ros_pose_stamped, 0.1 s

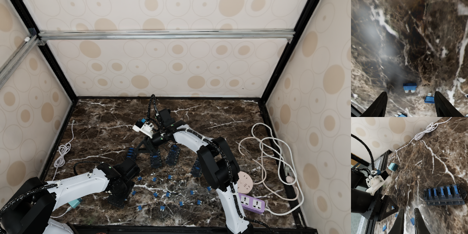R 347 86 136, -22 87 -44, 82 -8 -57, 15. L 180 143 23, 2 -2 -100, 94 -35 3, 64. Camera -100 -74 929, 62 -1 -79, -2 -100 -1
right_pose: {position: {x: 0.3467, y: 0.0860, z: 0.1362}, orientation: {x: -0.716, y: -0.454, z: -0.165, w: 0.504}}
right_gripper: {position: 0.0148}
left_pose: {position: {x: 0.1803, y: 0.1431, z: 0.0234}, orientation: {x: 0.821, y: 0.571, z: 0.001, w: 0.015}}
left_gripper: {position: 0.0639}

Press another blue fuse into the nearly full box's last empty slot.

right_pose: {position: {x: 0.3467, y: 0.0859, z: 0.1361}, orientation: {x: -0.716, y: -0.453, z: -0.165, w: 0.504}}
right_gripper: {position: 0.0160}
left_pose: {position: {x: 0.1863, y: 0.1386, z: 0.0289}, orientation: {x: 0.820, y: 0.572, z: 0.006, w: 0.025}}
left_gripper: {position: 0.0654}
